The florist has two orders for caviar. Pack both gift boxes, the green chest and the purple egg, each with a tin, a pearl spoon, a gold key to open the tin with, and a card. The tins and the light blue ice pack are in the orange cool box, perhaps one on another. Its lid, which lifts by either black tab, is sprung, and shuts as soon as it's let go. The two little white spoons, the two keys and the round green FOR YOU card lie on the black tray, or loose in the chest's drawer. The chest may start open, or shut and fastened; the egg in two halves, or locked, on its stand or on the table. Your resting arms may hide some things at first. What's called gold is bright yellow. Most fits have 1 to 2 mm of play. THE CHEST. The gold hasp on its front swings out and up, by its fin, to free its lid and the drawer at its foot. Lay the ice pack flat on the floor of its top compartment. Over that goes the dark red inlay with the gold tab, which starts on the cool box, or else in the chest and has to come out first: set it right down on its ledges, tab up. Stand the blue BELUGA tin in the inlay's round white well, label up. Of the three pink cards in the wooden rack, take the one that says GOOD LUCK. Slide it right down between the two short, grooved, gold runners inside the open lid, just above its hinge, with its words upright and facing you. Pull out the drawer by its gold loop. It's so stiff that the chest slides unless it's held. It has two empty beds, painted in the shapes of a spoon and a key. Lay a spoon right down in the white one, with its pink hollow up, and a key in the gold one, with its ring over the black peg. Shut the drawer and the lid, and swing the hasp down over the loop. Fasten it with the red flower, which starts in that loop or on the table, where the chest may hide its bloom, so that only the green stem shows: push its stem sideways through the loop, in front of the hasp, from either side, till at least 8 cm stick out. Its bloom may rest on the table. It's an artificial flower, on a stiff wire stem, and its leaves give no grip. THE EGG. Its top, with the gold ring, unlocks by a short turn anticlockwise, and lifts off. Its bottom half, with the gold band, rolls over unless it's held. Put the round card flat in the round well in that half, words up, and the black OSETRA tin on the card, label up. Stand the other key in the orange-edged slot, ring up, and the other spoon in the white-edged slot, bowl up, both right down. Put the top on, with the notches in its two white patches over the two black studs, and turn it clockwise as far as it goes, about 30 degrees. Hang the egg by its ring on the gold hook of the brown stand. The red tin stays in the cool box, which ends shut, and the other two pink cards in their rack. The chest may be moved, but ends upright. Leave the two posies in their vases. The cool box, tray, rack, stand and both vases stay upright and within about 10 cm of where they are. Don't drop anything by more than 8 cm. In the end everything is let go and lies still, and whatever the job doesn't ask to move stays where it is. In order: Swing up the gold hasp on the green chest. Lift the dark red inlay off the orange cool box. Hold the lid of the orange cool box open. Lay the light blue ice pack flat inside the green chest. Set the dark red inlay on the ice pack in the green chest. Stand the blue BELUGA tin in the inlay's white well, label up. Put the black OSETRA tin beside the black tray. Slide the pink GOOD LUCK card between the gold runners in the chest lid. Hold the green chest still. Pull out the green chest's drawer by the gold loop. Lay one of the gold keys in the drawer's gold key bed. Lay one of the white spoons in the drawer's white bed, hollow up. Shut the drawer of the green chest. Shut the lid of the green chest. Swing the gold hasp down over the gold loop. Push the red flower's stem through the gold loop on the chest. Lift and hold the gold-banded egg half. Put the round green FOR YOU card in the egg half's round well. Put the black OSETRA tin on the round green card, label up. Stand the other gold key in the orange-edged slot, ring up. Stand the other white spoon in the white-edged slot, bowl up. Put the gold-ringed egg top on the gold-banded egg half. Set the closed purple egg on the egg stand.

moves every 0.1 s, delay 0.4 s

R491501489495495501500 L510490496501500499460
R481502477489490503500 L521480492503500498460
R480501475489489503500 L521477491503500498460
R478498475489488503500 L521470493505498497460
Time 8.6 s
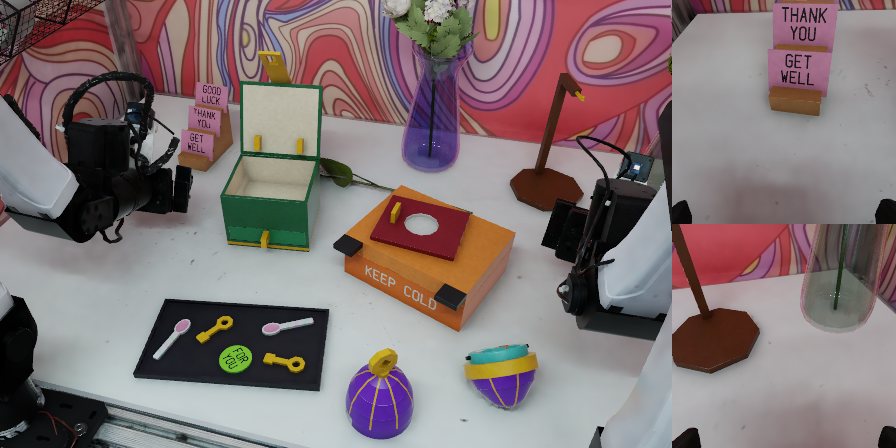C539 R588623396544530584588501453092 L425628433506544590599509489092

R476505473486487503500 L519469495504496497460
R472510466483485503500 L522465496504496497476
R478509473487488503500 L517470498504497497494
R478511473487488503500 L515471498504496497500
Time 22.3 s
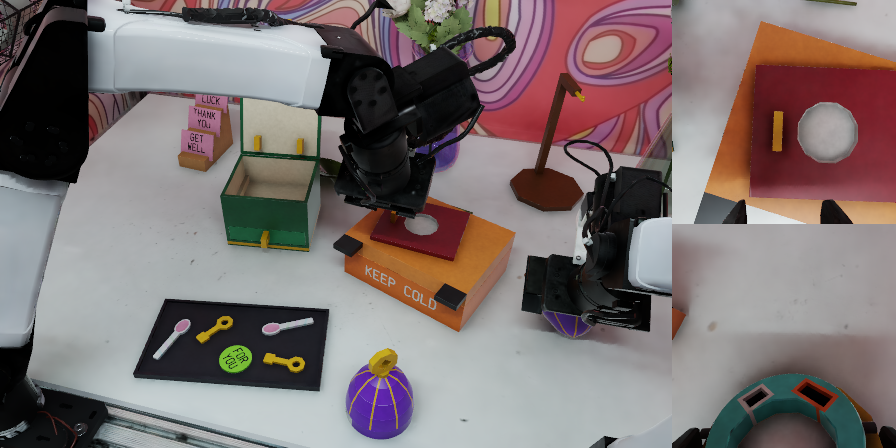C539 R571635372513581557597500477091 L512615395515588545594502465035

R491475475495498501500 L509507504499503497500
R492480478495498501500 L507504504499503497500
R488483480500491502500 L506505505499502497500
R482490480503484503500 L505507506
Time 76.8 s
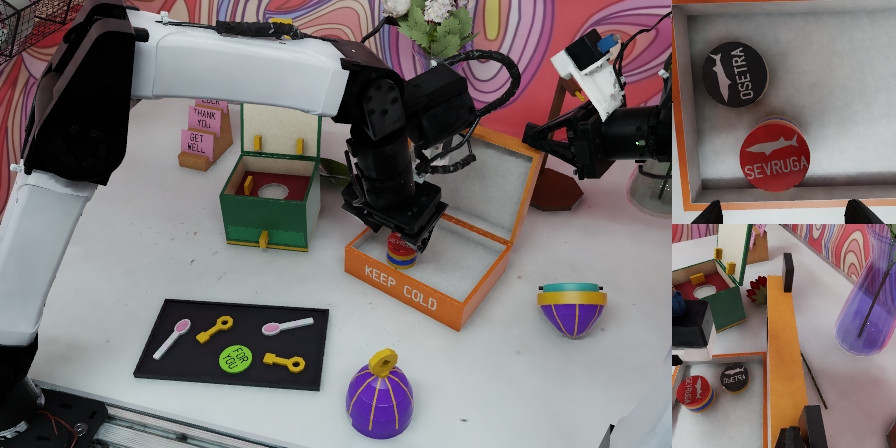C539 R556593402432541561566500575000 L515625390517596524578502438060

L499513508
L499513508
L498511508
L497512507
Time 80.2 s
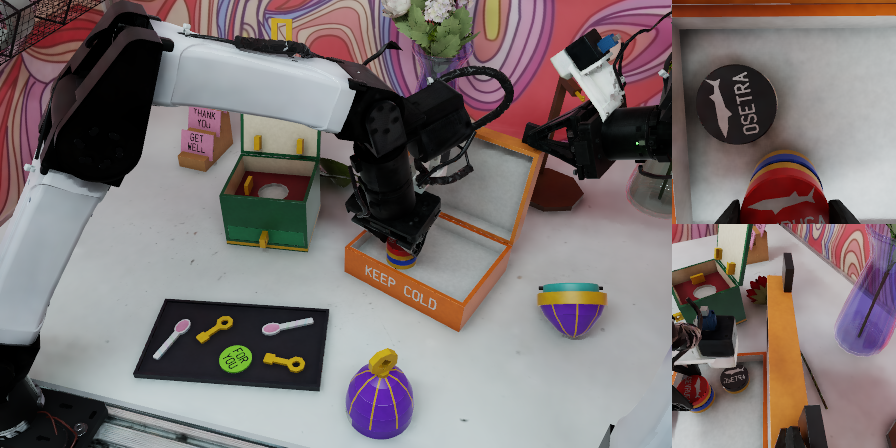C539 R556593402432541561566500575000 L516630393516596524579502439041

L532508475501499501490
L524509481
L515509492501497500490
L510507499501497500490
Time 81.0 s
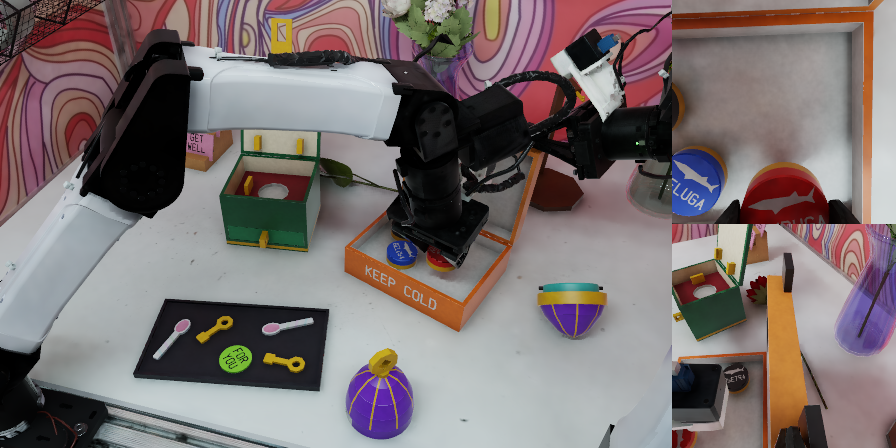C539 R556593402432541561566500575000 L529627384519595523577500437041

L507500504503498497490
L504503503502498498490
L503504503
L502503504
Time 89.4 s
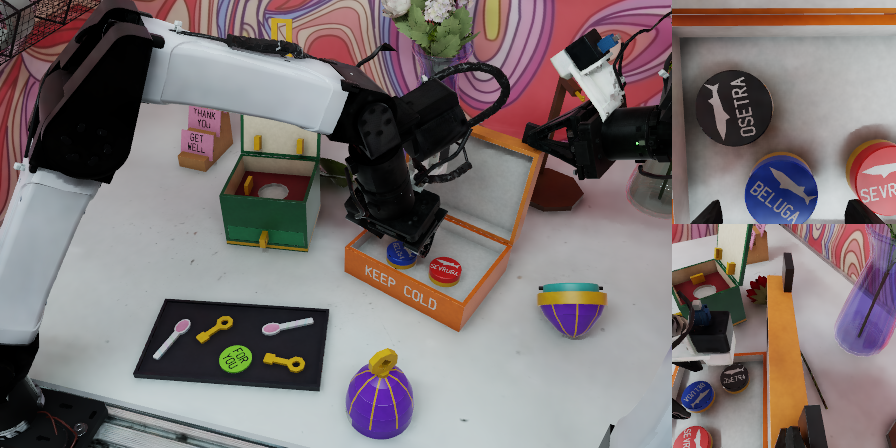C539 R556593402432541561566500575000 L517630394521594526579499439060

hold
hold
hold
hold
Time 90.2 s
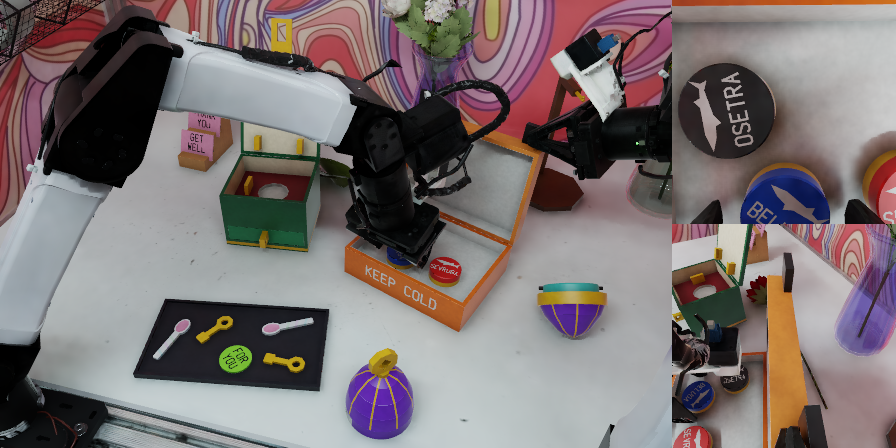C539 R556593402432541561566500575000 L517635394519595525579501439060

L499500500500500501460
L499500500500500501460
hold
hold
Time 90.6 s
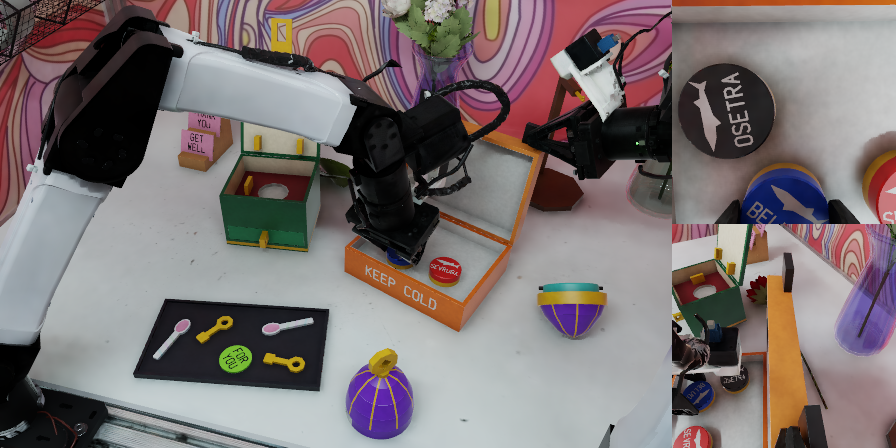C539 R556593402432541561566500575000 L517635394519595525579501439041

hold
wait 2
L499490500
L498480499
L500470500
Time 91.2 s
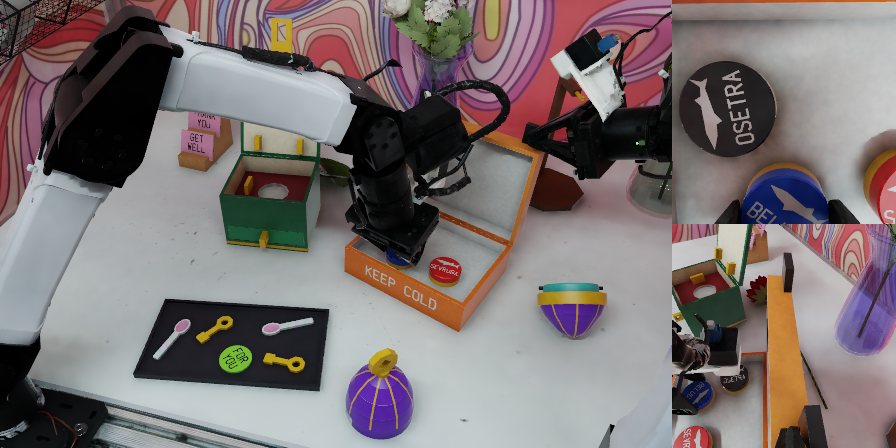C539 R556593402432541561566500575000 L517635394518595525579501439041

L503464500501501498490
L491464508502505497490
L478469516503508496490
L474473517503509496490
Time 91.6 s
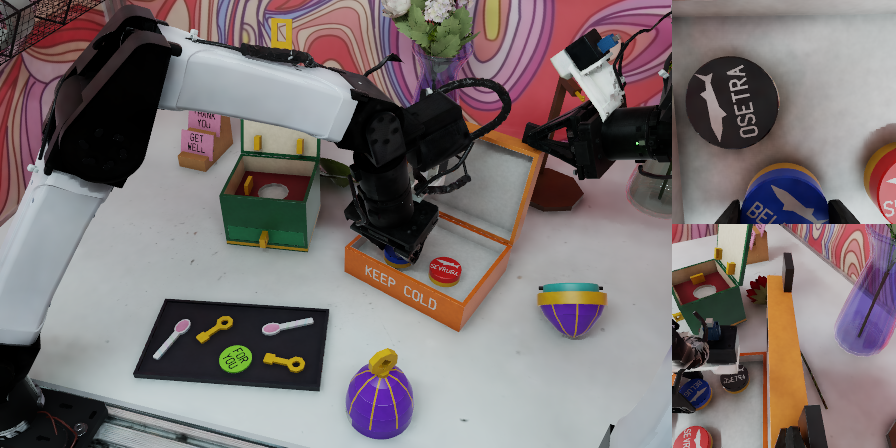C539 R556593402432541561566500575000 L516632393516596524579502439041

L473466519504509493490
L478460517505511490490
L476460515505513489490
L486466510504510490490
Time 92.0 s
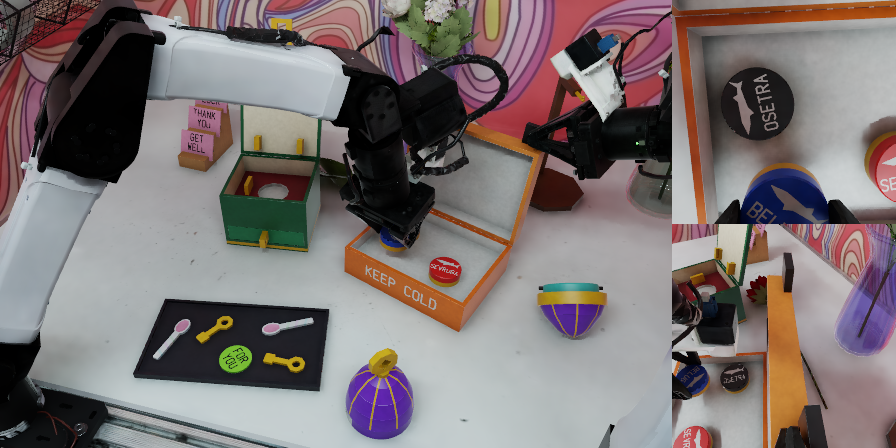C539 R556593402432541561566500575000 L509627399516596524576504436041

L485468512504510490490
L483471512505511490490
L474471514505512490490
L469470520506512488490
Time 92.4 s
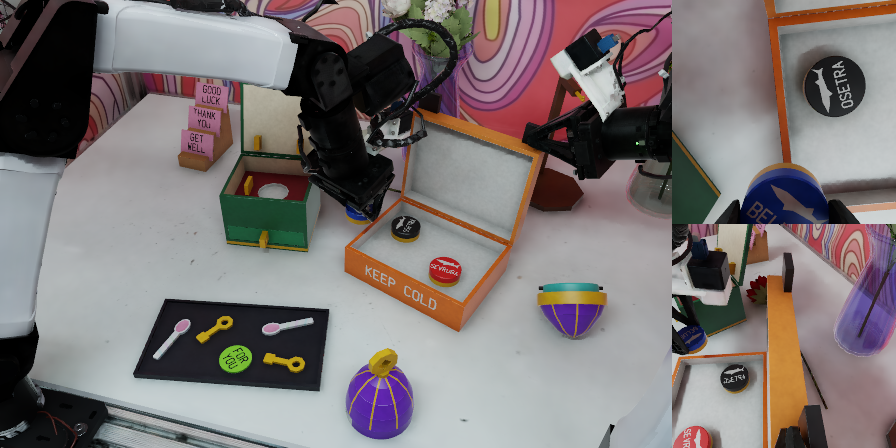C539 R556593402432541561566500575000 L500619405521594526572503431041

L471472521508513487490
L473477520508514487490
L475484518508515488490
L476489519509515488490
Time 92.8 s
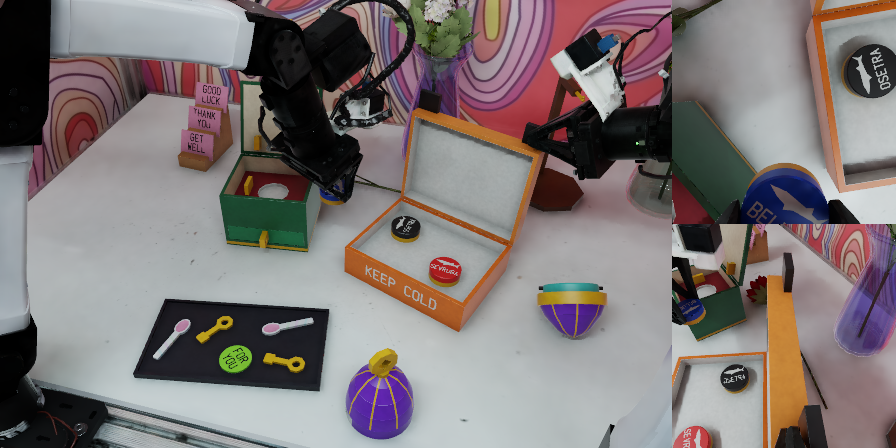C539 R556593402432541561566500575000 L491616410525594525568502427041

L485489513509513489490
L490491512509512488490
L494491511510512488490
L495491510509511488490
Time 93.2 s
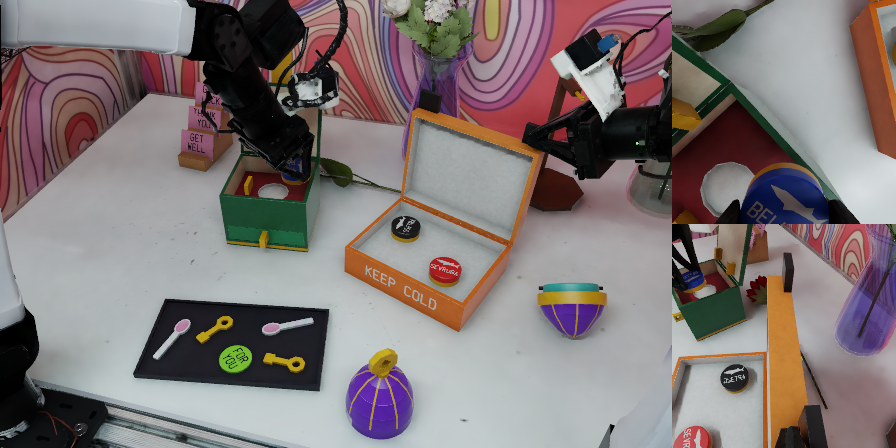C539 R556593402432541561566500575000 L478616417532591525562500422041

L499493508508508490490
L507493504508507491490
L511494500507506491490
L510495500506505492490
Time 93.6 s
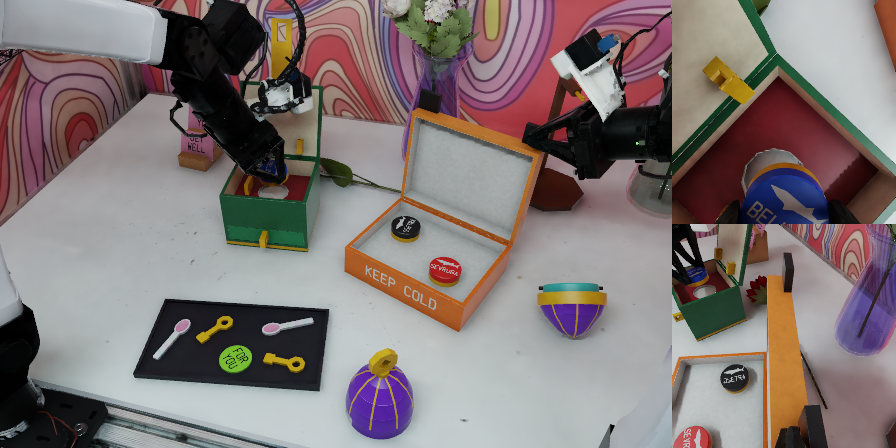C539 R556593402432541561566500575000 L470620421536590525557500418041

L510494500505504492490
L510493501505503493490
L509495500504503493490
L508498500504502494490
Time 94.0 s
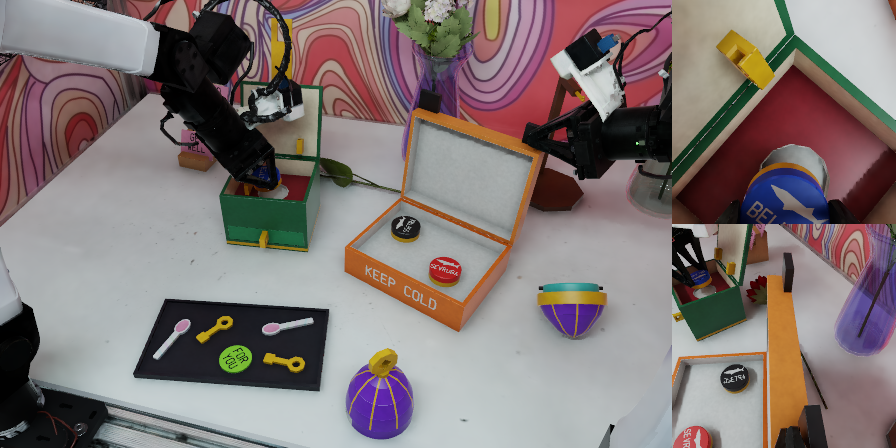C539 R556593402432541561566500575000 L470623422539589526554501416041

L508497499503502494490
L508495500503502494490
L507494499503502494490
L507494499502502495490
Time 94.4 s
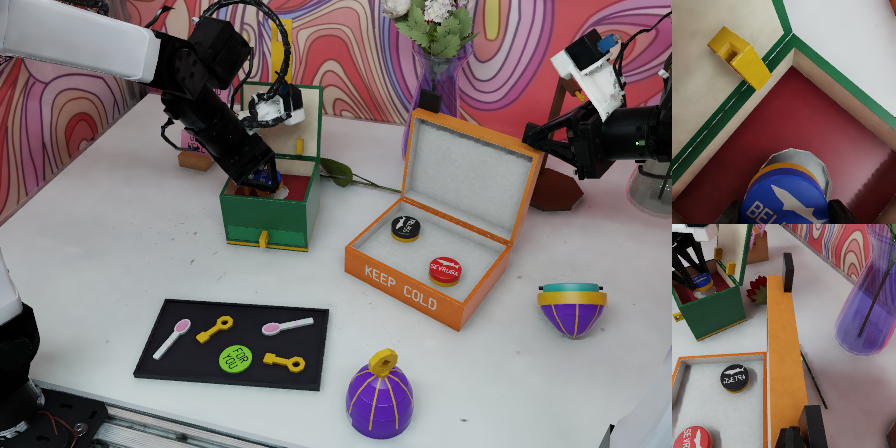C539 R556593402432541561566500575000 L470624422540588527554501416041

L507494498502502495490
L507494498502502495490
L506494498502502495490
L505493499502502496490
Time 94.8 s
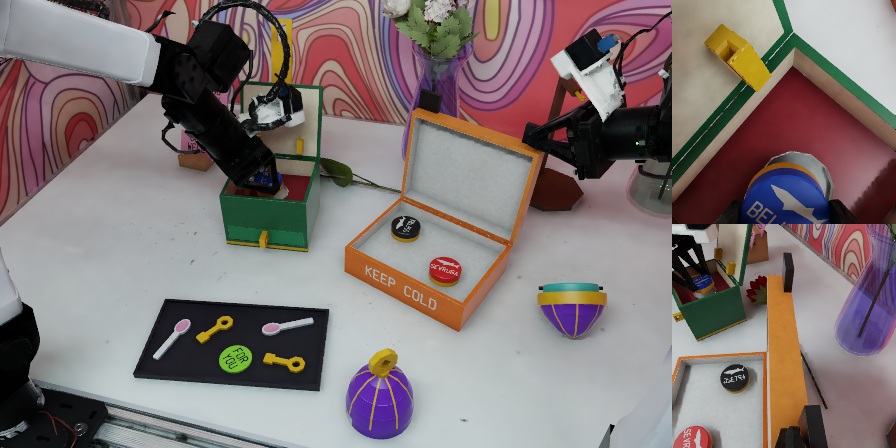C539 R556593402432541561566500575000 L470625422540587527554502416041

L504492499502501497490
L503492500
L502493501
L500497501
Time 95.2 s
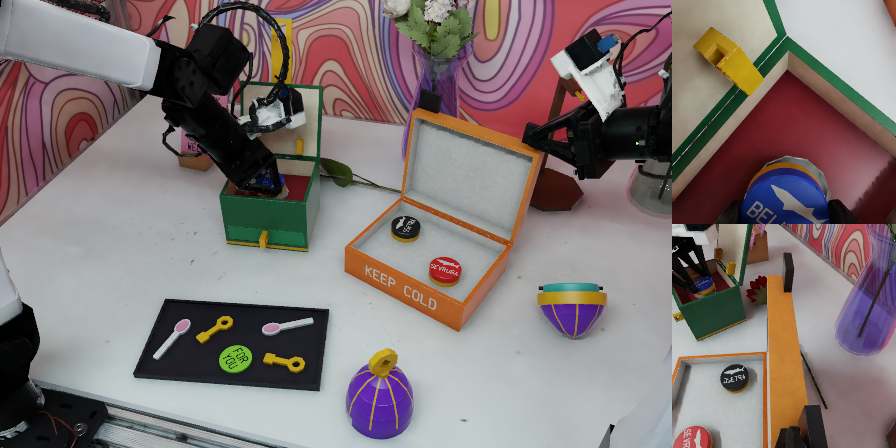C539 R556593402432541561566500575000 L471625422543586527553500415041

hold
hold
hold
L501503499
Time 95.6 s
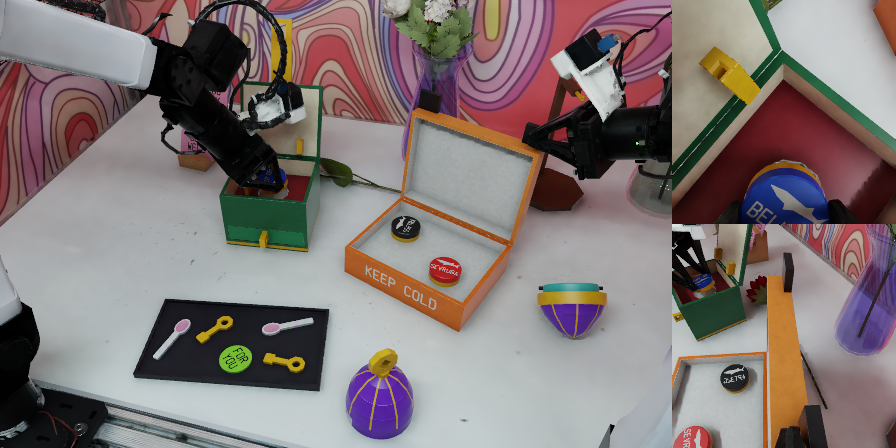C539 R556593402432541561566500575000 L472623422545585528552501415041

L503506500501501500490
L501508500
L499509501
L496508500500500501490
L494506498
L495504498
L495504496498500503490
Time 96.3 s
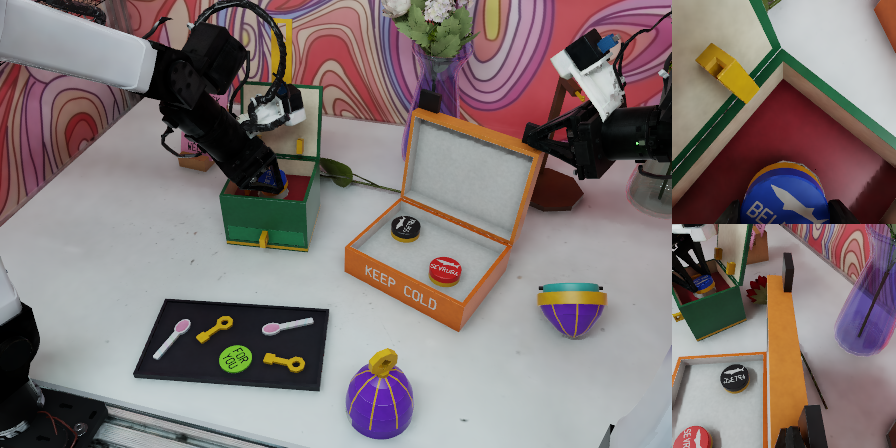C539 R556593402432541561566500575000 L472625422545584529552501415041

L494505495496500506490
L494506496493500511490
L494507496490499516490
L497509500489499518490
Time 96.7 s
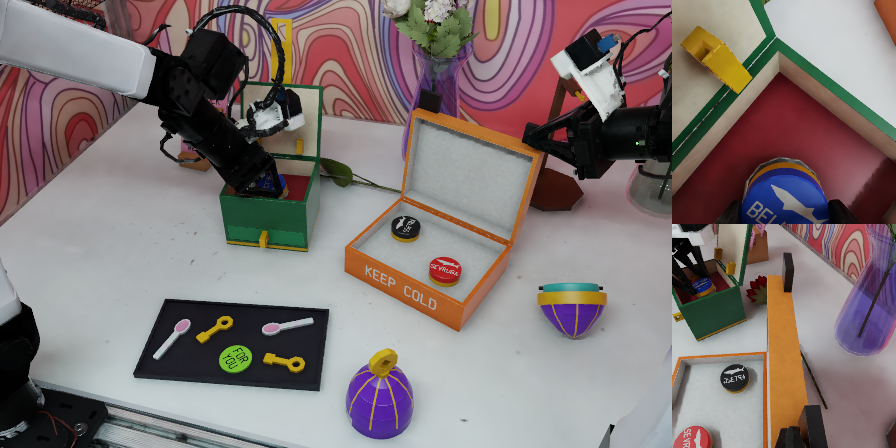C539 R556593402432541561566500575000 L472626421546584529552501414041

L499514499489500519490
L496516497489499517490
L492515496491499513490
L490513496494498509490
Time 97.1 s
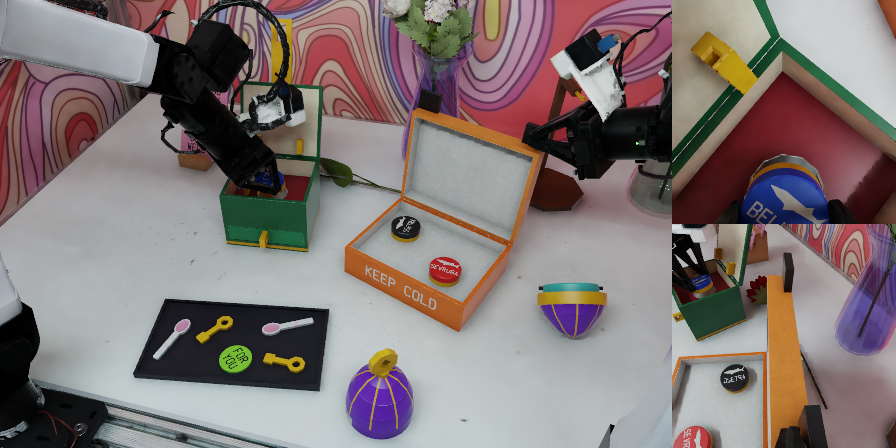C539 R556593402432541561566500575000 L472623422540588526552501415041

L491511496496499507490
L493510498497499506490
L494510499497499506490
L495509499497499505490
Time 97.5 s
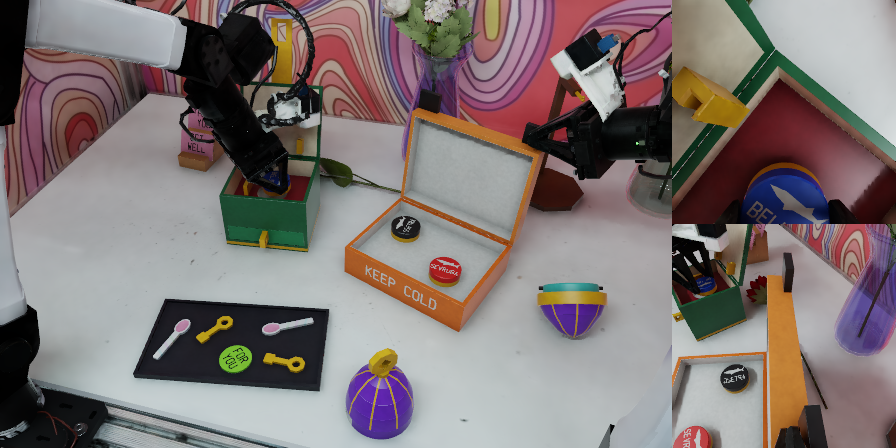C539 R556593402432541561566500575000 L472625422531593519551501414041

L497508500498499504490
L498505501
L499503500
hold
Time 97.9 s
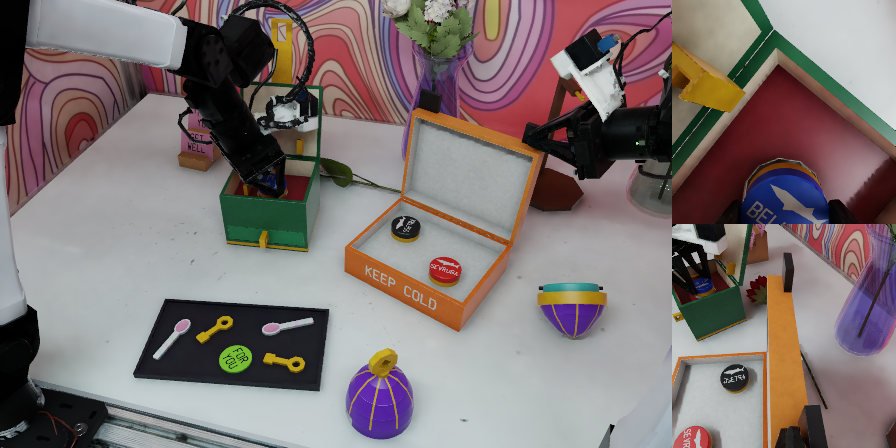C539 R556593402432541561566500575000 L471626421528594518552501414041

hold
hold
hold
L499501499499500500514
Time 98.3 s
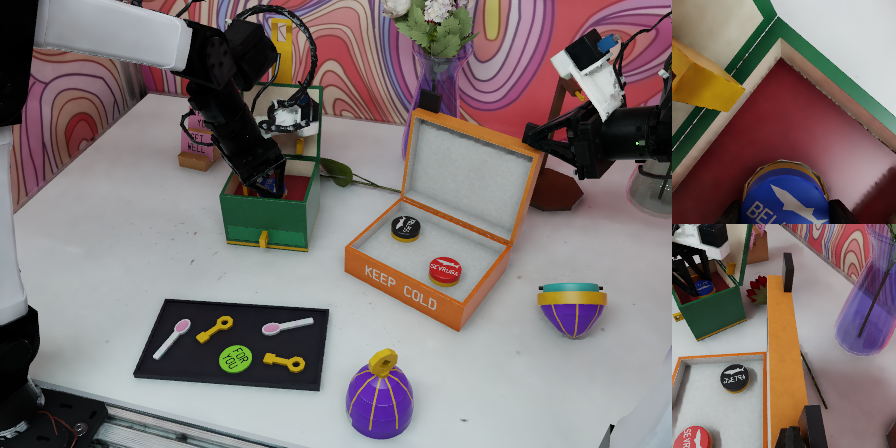C539 R556593402432541561566500575000 L471627421527595517552501414041

L498502498499500501510
L498489498498500501509
L497477497
L498466498
L499461497
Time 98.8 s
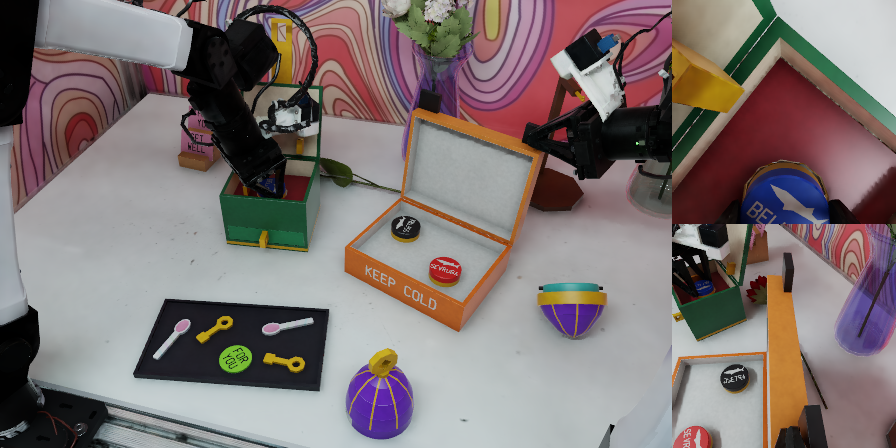C539 R556593402432541561566500575000 L472627421526595517551501414051

L512469492500508499505
L525477486500515499505
L525488486500515499500
L533497483499518500500
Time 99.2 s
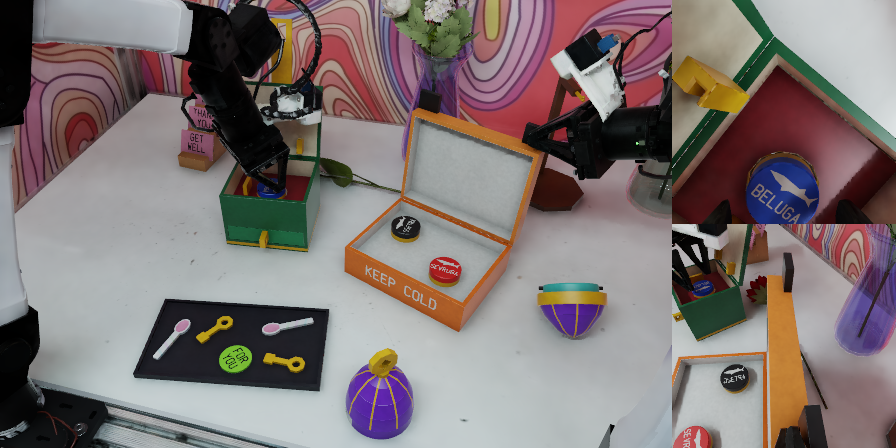C539 R556593402432541561566500575000 L472618422525595517551501414051

L536502483498519500500
L538500485499519499500
L542501484499520498500
L542503483499520498500
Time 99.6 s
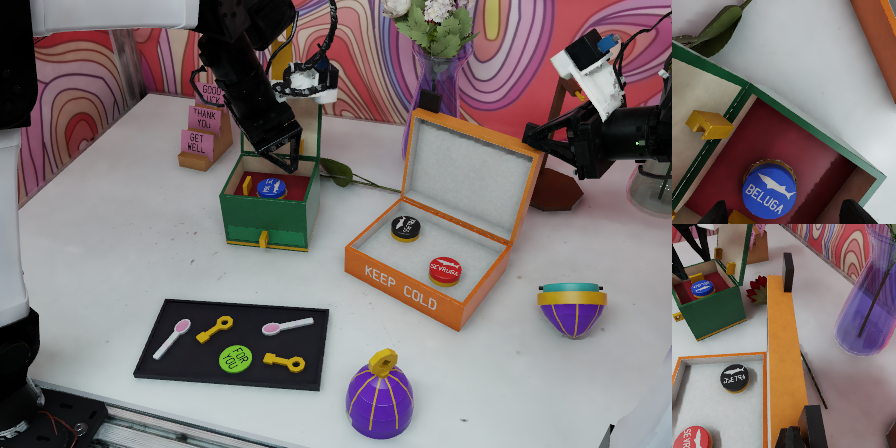C539 R556593402432541561566500575000 L480614419526595514539503408055

L540504485499520497500
L538508484498520498500
L534509485498518498500
L530509487498517497500
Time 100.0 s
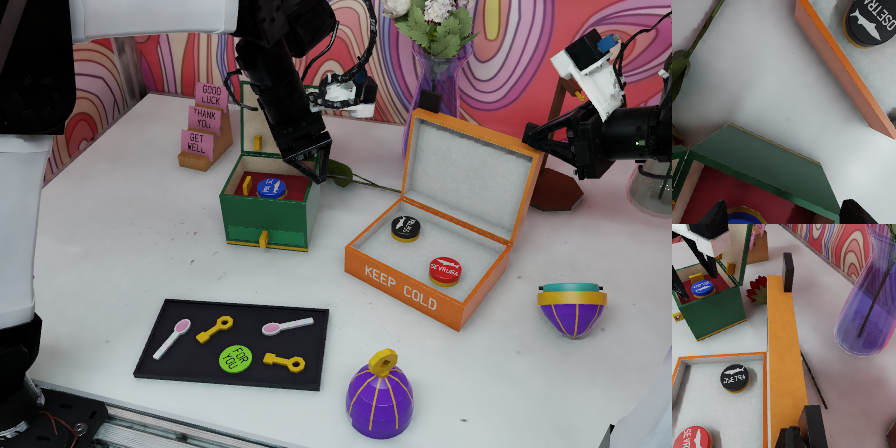C539 R556593402432541561566500575000 L492615416527596510524503403055

L524507487498514497500
L520506489498513497500
L518504491498511497500
L516504492498510497500
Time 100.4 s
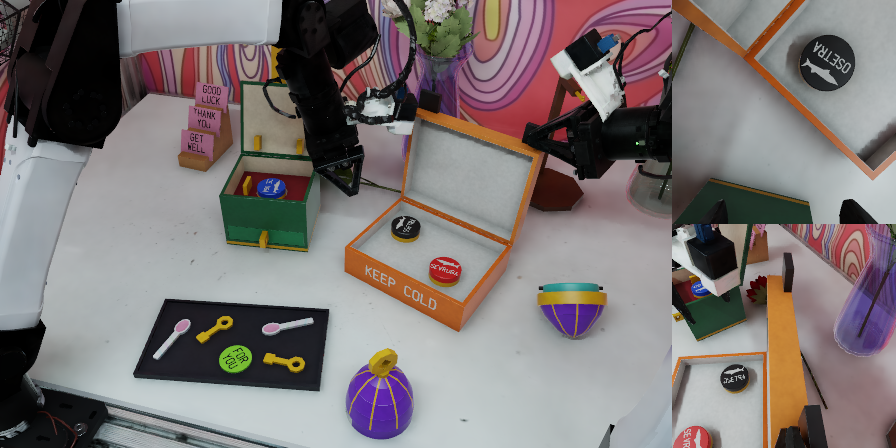C539 R556593402432541561566500575000 L504619412528596504506503400055

L513504492498509497500
L512503492498509497500
L512503492498508497500
L513502493498508497500
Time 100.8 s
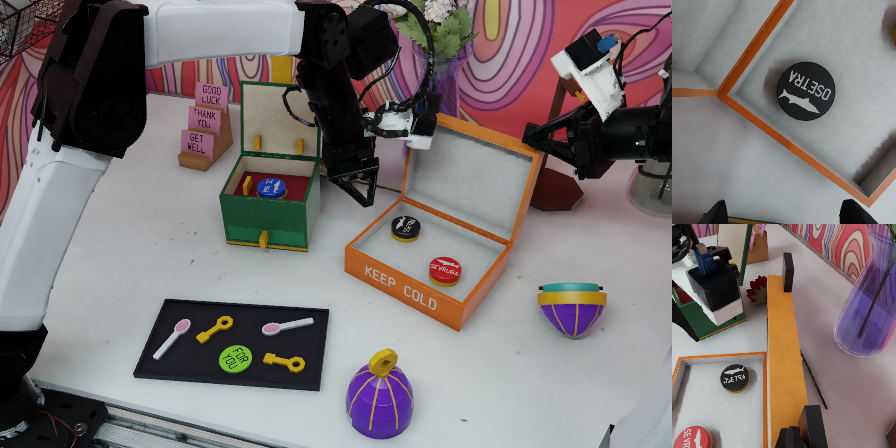C539 R556593402432541561566500575000 L508621411529596502498503400055

L513503492498508497500
L510501493498507497500
L507500493498505498500
L505499494497504497500
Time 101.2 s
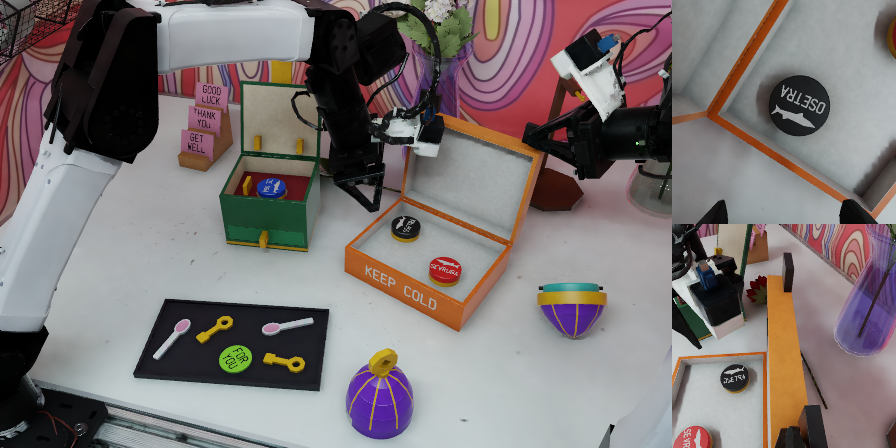C539 R556593402432541561566500575000 L511623411529596500492503400055

L506498494498503497500
L505499494498503497500
L505499494498503497500
L504499495498503498500
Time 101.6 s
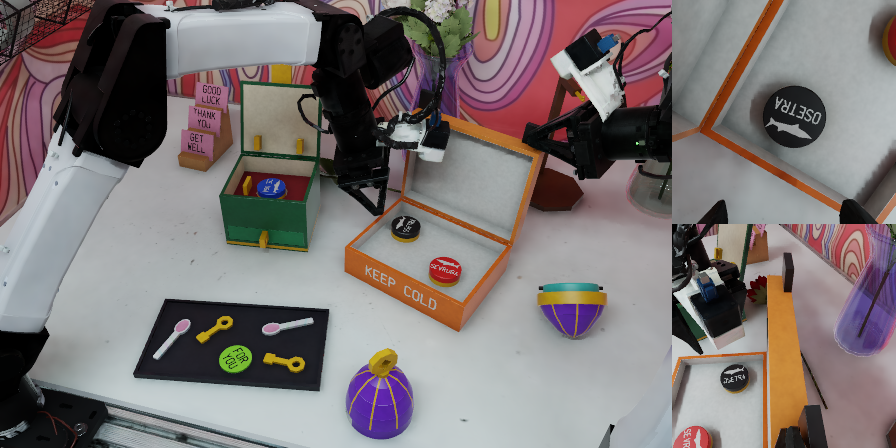C539 R556593402432541561566500575000 L512624410529596499490502401055

L503500496
L502500498
hold
hold
